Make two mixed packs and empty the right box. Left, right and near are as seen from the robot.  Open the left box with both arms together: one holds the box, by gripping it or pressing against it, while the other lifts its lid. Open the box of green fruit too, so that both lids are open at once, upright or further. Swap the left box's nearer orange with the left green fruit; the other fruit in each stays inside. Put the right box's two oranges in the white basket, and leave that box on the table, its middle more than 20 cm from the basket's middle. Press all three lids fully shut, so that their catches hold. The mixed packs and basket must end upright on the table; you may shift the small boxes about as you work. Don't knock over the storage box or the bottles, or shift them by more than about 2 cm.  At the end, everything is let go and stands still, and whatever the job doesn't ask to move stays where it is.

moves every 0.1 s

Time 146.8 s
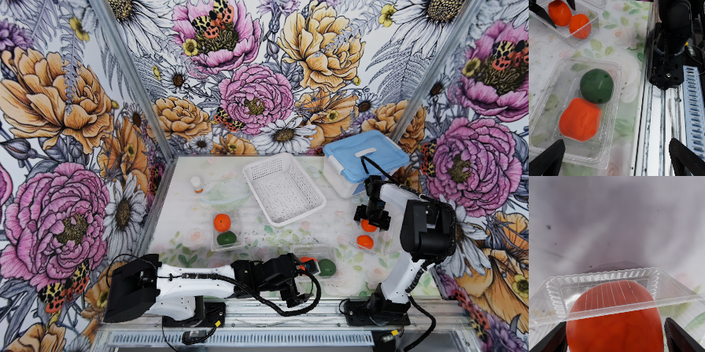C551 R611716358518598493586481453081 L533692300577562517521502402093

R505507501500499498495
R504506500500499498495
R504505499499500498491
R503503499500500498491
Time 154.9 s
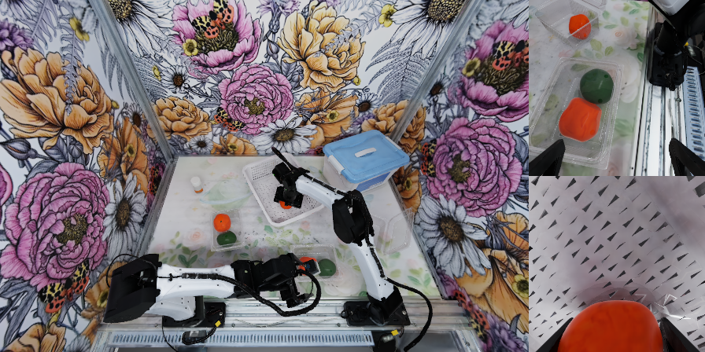C551 R526718388499598521596507474073 L534692300577562517521502402093

R502454489
R502434485
R500413483503500501500
R500423487504500502500
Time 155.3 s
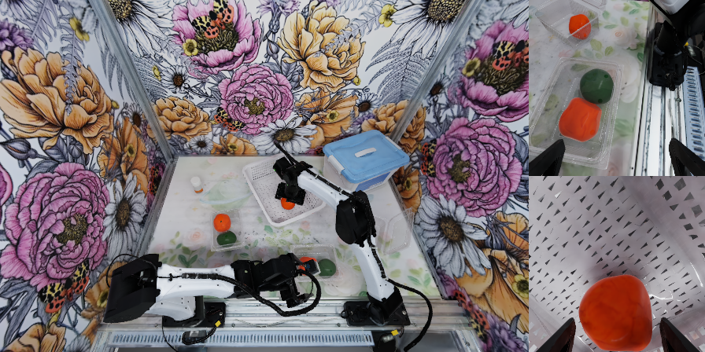C551 R527706387499598520596507473073 L534692300577562517521502402093

R502422483503500501500
R504448482
R504465484
R504480486
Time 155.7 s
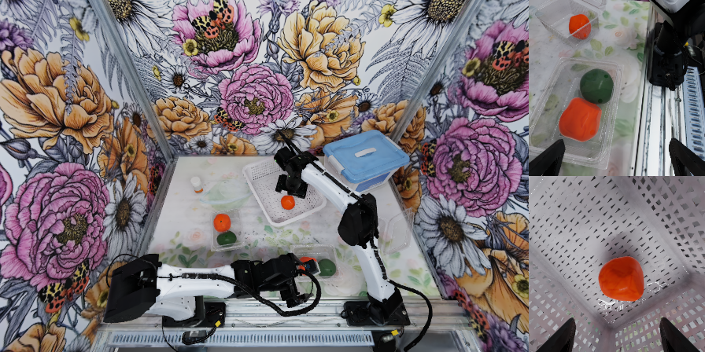C551 R527694385498598521596507474073 L534692300577562517521502402093

R504483489
R502482493
R501481494
R500482495
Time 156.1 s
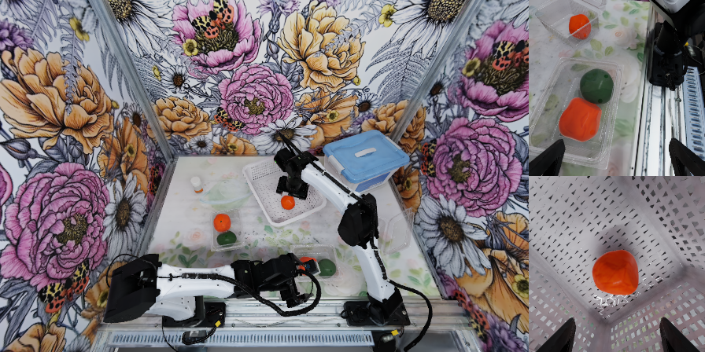C551 R527694382500598519596505474073 L534692300577562517521502402093

R500483498503501501500
R500487501503501501500
R500494502
R501501502
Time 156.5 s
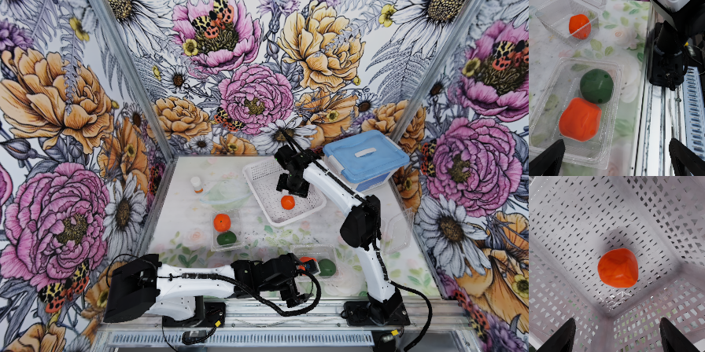C551 R527689382499598522596507474073 L534692300577562517521502402093

R500504501
R500504501
R500504501
R500503501
R500503501
R500503501
R500503500
R499503500
R499503500
R510491492498502499500
R521479483497504497500
R532478475496505496500
